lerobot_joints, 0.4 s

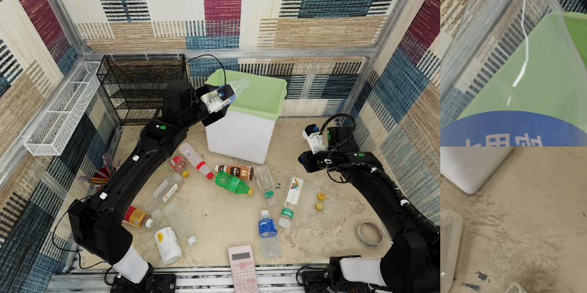R joints 4 75 62 -36 -12 -9, 360 -248 194, 61 24 -76, 31 -95 -6, 30. L joints -26 92 96 -14 13 45, 441 46 411, 75 -63 -20, -58 -49 -65, 58. Camera -119 49 868, 63 0 -78, -2 -100 -2
{"right_j1.pos": 3.7, "right_j2.pos": 75.3, "right_j3.pos": 62.4, "right_j4.pos": -36.2, "right_j5.pos": -12.2, "right_j6.pos": -9.4, "right_grip.pos": 32, "left_j1.pos": -26.1, "left_j2.pos": 92.4, "left_j3.pos": 95.9, "left_j4.pos": -14.3, "left_j5.pos": 13.4, "left_j6.pos": 44.6, "left_grip.pos": 62}

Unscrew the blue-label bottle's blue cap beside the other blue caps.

{"right_j1.pos": -1.7, "right_j2.pos": 91.4, "right_j3.pos": 77.1, "right_j4.pos": -43.8, "right_j5.pos": -6.9, "right_j6.pos": -1.5, "right_grip.pos": 25, "left_j1.pos": -26.3, "left_j2.pos": 105.7, "left_j3.pos": 104.8, "left_j4.pos": 7.4, "left_j5.pos": 2.2, "left_j6.pos": 30.7, "left_grip.pos": 55}
